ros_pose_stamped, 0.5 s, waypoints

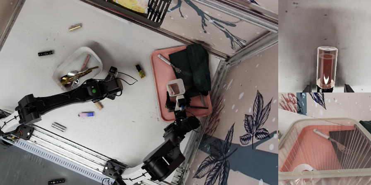R 479 -383 53, 82 54 -18, 55 -83 0, 68. L 373 -78 17, 23 -9 -97, 2 -100 9, 41. Camera 321 -254 1115, 8 4 -100, 39 -92 0
right_pose: {position: {x: 0.4789, y: -0.3831, z: 0.0529}, orientation: {x: -0.736, y: -0.219, z: -0.613, w: 0.186}}
right_gripper: {position: 0.0681}
left_pose: {position: {x: 0.3734, y: -0.0778, z: 0.0173}, orientation: {x: 0.992, y: 0.016, z: 0.116, w: 0.046}}
left_gripper: {position: 0.0407}

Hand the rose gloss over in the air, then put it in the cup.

right_pose: {position: {x: 0.4520, y: -0.3891, z: 0.0517}, orientation: {x: -0.748, y: -0.223, z: -0.592, w: 0.202}}
right_gripper: {position: 0.0886}
left_pose: {position: {x: 0.3726, y: -0.0769, z: 0.0156}, orientation: {x: 0.992, y: 0.016, z: 0.116, w: 0.047}}
left_gripper: {position: 0.0000}
